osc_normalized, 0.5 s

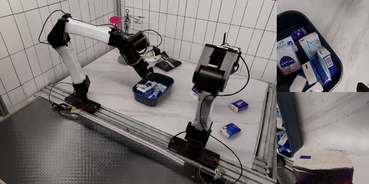R 236 -222 138, 2 52 -85, -12 -84 -52, 42. L 197 17 168, 38 -44 -81, -65 -75 11, 88. Camera -589 -391 718, 69 41 -59, 52 -86 1

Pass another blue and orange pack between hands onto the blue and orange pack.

[-0.066, -0.400, -0.098, -0.292, 0.064, -0.210, 0.30, -0.086, 0.075, -0.090, 0.140, 0.149, 0.319, -0.99]
